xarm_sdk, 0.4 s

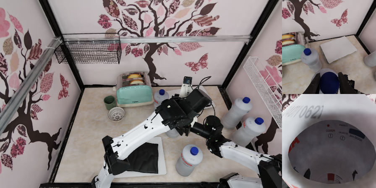R 305 -88 213, 57 81 -13, 81 -58 -4, 77. L 310 -92 386, 85 -21 -48, -22 -97 3, 31. Camera -128 87 918, 66 1 -75, -1 -100 -2
right.set_servo_cartesian([305.5, -88.2, 213.5, -161.2, -82.2, 35.8])
right.set_gripper_position(688)
left.set_servo_cartesian([309.7, -92.1, 385.8, 176.5, -61.4, -9.8])
left.set_gripper_position(274)

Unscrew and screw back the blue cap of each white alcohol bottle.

right.set_servo_cartesian([309.9, -89.6, 220.5, -167.5, -84.0, 41.1])
right.set_gripper_position(325)
left.set_servo_cartesian([283.2, -83.2, 376.9, 182.1, -60.4, -13.5])
left.set_gripper_position(0)
